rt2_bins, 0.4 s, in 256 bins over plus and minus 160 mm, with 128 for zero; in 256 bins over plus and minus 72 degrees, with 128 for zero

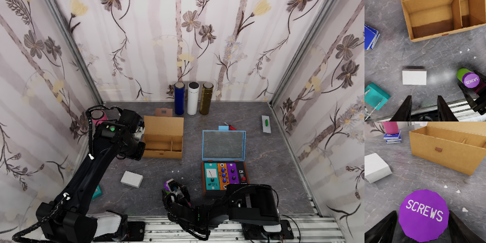R 163 99 37, 80 45 -39, 50 -87 1, 71. L 250 238 211, 24 -6 -97, -26 -96 0, 35. Camera -116 62 882, 62 -2 -78, -1 -100 1

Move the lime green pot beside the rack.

0 128 128 128 128 128 128 75 128 128 128 128 128 128 166
